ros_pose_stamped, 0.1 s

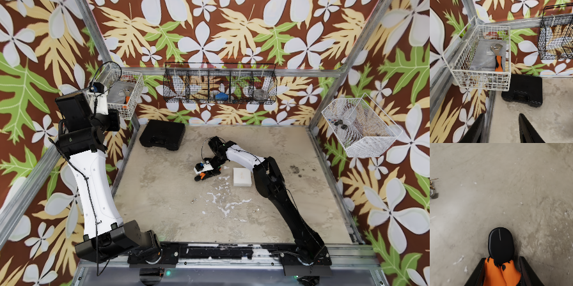R 362 128 17, -28 65 -70, 85 50 13, 37. L 369 428 448, 90 15 -42, 9 -98 -16, 40. Camera -116 60 885, 63 0 -78, 1 -100 0
right_pose: {position: {x: 0.3617, y: 0.1275, z: 0.0170}, orientation: {x: -0.437, y: -0.813, z: -0.240, w: 0.301}}
right_gripper: {position: 0.0375}
left_pose: {position: {x: 0.3693, y: 0.4281, z: 0.4483}, orientation: {x: -0.841, y: 0.004, z: -0.533, w: 0.091}}
left_gripper: {position: 0.0398}

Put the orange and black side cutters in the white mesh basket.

right_pose: {position: {x: 0.3630, y: 0.1278, z: 0.0313}, orientation: {x: -0.435, y: -0.814, z: -0.243, w: 0.298}}
right_gripper: {position: 0.0004}
left_pose: {position: {x: 0.3695, y: 0.4283, z: 0.4481}, orientation: {x: -0.841, y: 0.003, z: -0.533, w: 0.091}}
